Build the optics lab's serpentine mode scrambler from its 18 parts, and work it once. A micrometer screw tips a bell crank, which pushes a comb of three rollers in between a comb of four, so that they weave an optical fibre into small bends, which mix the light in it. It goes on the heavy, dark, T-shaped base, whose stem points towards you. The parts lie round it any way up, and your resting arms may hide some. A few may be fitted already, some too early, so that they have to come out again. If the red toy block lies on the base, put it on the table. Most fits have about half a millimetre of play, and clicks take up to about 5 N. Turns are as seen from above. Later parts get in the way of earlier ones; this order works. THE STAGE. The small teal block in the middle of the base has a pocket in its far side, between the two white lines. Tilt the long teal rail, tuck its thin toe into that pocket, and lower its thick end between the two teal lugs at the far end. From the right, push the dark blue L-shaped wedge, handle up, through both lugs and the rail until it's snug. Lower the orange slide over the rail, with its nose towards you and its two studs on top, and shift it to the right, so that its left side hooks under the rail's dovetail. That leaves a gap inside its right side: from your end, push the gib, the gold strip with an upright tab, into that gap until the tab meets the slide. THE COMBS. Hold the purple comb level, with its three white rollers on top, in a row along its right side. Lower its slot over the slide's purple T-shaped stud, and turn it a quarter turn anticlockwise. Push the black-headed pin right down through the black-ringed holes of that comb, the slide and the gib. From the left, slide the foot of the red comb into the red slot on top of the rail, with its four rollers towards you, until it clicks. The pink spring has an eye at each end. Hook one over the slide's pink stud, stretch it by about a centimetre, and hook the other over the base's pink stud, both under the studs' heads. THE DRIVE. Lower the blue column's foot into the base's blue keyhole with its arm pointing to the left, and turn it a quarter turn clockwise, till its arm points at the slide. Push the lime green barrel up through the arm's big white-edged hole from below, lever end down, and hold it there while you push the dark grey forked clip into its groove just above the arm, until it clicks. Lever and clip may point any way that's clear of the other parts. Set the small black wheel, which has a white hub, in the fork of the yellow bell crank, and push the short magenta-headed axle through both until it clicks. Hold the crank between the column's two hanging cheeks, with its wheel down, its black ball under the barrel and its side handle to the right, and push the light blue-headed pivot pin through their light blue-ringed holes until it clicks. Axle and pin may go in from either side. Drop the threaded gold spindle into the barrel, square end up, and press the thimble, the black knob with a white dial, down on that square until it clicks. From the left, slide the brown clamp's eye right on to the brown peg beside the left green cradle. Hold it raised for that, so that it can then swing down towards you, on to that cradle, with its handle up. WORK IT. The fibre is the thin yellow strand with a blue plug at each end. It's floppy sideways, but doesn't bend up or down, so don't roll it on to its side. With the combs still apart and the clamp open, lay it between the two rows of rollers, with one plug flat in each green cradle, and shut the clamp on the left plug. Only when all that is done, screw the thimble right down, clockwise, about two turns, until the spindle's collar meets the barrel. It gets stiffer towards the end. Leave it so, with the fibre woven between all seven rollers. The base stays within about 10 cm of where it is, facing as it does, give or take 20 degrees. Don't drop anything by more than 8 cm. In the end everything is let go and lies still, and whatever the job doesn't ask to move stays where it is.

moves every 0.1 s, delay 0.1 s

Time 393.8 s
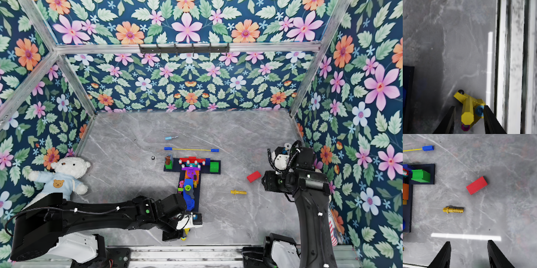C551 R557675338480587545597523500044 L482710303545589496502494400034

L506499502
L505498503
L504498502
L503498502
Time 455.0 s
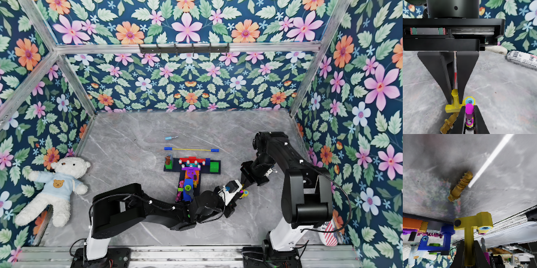C551 R537694341458588477549501413011 L535690333584525549550501413010

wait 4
L500501500
L500502500
L500502500
L500502500
L500502499501501499491
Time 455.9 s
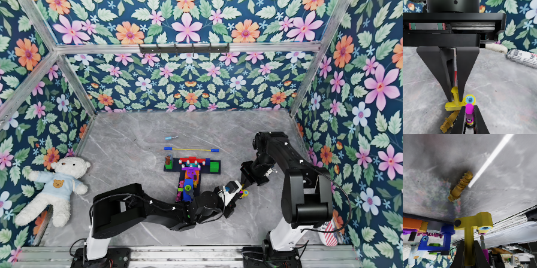C551 R537694341458588477549501413011 L535690333584525549550502413010

hold
L501502500
L501501500
hold
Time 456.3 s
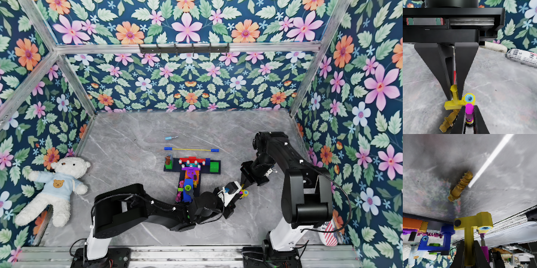C551 R537694341458588477549501413011 L535691333584524548549502413010

L501501500
hold
hold
hold
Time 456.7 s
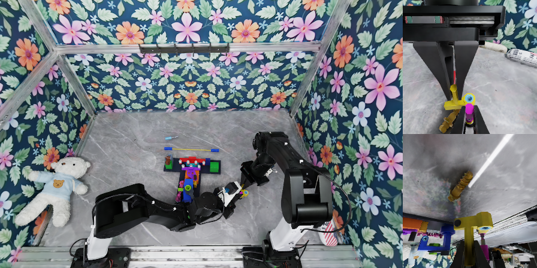C551 R537694341458588477549501413011 L535692333584524548549502413010

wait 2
L500502500
L499505500499500501491
L499508500
L499509499
